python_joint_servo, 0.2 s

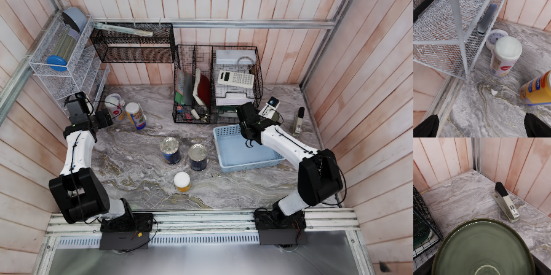R joints 26 86 61 -29 57 49, 370 -278 193, 64 -61 -46, -68 -73 2, 75. L joints 21 78 60 -23 1 0, 376 444 197, 71 26 -66, 35 -94 0, 87. Camera -189 0 948, 53 -2 -85, -2 -100 1
right.servo_j([0.457, 1.502, 1.061, -0.507, 0.988, 0.849])
right.gripper.move(0.075)
left.servo_j([0.364, 1.365, 1.055, -0.402, 0.013, -0.006])
left.gripper.move(0.087)

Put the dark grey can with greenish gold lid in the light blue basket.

right.servo_j([0.457, 1.516, 1.019, -0.436, 0.987, 0.848])
right.gripper.move(0.058)
